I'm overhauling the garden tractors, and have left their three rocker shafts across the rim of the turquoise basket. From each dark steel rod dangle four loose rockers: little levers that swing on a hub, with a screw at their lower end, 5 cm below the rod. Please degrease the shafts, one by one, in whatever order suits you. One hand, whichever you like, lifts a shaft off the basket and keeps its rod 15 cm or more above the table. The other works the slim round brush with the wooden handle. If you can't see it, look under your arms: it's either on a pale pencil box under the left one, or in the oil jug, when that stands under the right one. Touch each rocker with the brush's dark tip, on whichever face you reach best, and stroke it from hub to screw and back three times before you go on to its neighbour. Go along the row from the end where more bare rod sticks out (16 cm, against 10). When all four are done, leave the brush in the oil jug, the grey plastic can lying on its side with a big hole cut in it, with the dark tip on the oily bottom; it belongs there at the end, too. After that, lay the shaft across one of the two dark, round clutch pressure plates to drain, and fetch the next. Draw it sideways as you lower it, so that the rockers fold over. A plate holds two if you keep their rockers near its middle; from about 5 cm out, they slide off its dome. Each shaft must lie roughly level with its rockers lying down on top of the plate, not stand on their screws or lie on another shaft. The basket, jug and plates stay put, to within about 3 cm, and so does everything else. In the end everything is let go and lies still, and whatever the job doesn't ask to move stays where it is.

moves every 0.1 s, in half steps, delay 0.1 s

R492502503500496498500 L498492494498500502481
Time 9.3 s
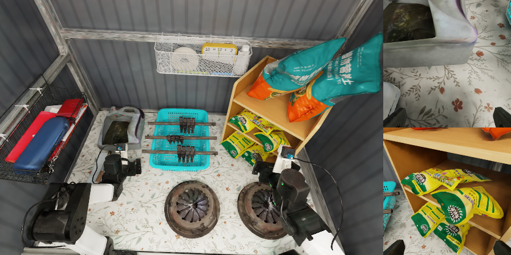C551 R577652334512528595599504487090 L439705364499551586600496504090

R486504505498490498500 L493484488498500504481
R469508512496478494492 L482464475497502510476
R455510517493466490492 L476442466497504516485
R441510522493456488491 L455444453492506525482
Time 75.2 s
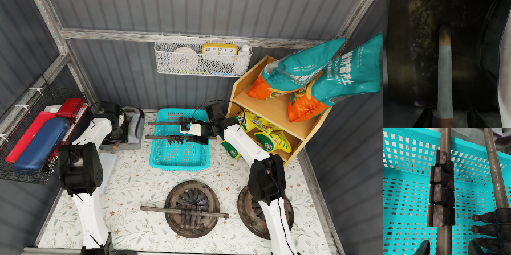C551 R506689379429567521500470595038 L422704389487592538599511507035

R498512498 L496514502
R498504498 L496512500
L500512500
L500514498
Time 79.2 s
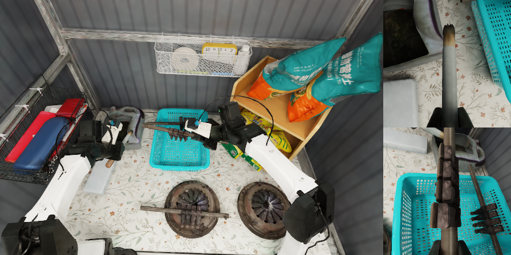C551 R512652353428560535522472593016 L442671354520573565597494477014

R541462479493542509490 L567464453531526484490
R541474479488542507490 L567464453531528484490
R543482479486544505490 L567464453529528484490
R547490479484544503490 L571462455529526486490
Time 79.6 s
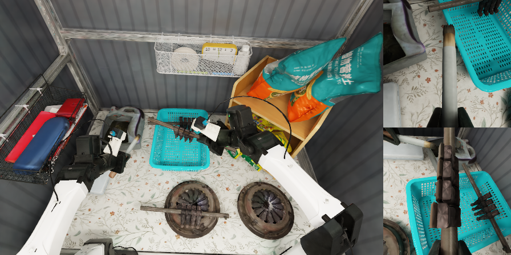C551 R517643345430558543537478590016 L451667343533562571593491465014

R549492477482546503490 L575462457527524486490
R551492479482546503490 L577464457525522484490
R549490479482546503490 L578466461523520484490
R549490481484546501490 L576468467521516485490
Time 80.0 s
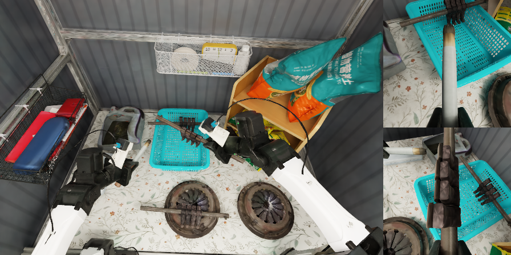C551 R522638335435560547551488585016 L463662333546551573587492451014

R549492483484546501490 L578470469521514485490
R538504499490538499490 L549474487515504489490
R538506503490538499490 L545474489515502489490
R538506505490538499490 L551470489517500489490
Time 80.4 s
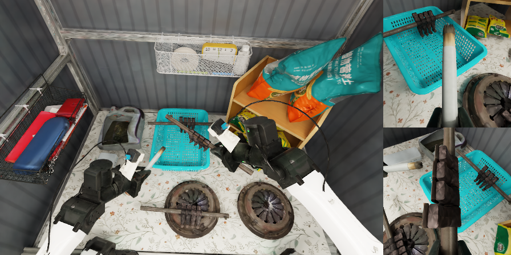C551 R527633327439562550561496579016 L474659325556543571581491441014

R542502499488540497490 L567470478519504487490
R535500508494536496490 L547470487515500489490
R529498516498532496490 L542466493517496487490
R522492527502528498490 L548464493519496487490
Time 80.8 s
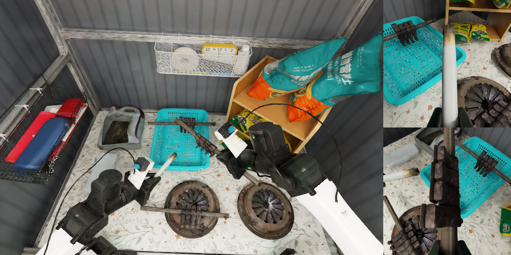C551 R531633321444567549568503573016 L484656319563536569576493435014

R522488529506528498490 L567464478521502485490
R518486535508524497490 L547468491515498487490
R513482537512522497490 L544462497517496485490
R509482544514518497490 L546460501519494483490
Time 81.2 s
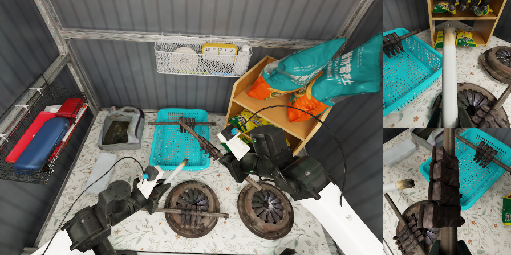C551 R532634319447569549571506570016 L493654313569529567571495430014

R507482546516518497490 L559466490519500485490
R507482546516516497490 L550472495515498487490
R507482546516516497490 L539470511513494485490
R505484544514516499490 L534468522513494485490
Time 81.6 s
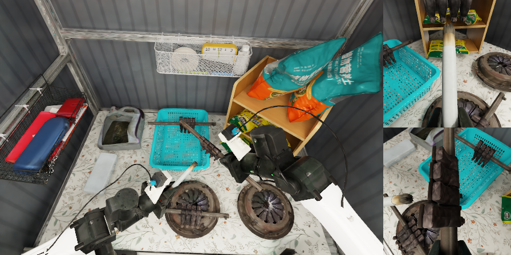C551 R533633319448569551573504568016 L501652308573523565567498426014

R503488540512514499490 L536472522511496485490
R500496534510510499490 L533476516509500487490
R498500526506506500490 L531476512509500487490
R499500514 L525478508509500489490
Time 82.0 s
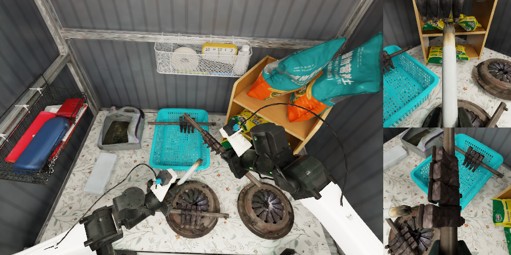C551 R533632324451566557576501565016 L506652311573520565567497426014

R500500506 L523478511509502489490
L523480515509502491490
L523484516508502493490
L521486513506502494490
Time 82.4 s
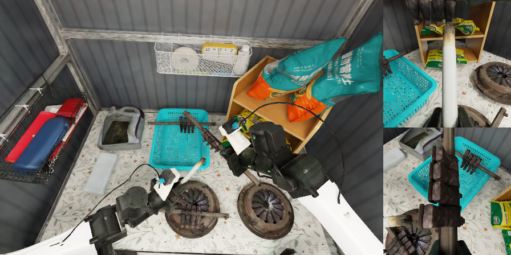C551 R533632325451566558577500564016 L508651311574517565566498425014

R500502496 L515482511505500492490
R500504496 L511480509505498492490
R500502498 L509480509505498492490
L507484508504498494490
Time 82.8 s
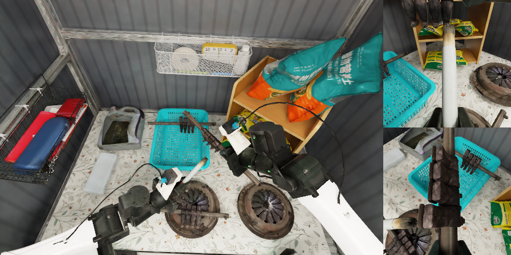C551 R533632325451566558577500564016 L509651312575516564565498424014

R500504496 L507486508504498496490
R500502496 L507488508
R500502498 L504490506
L502488504
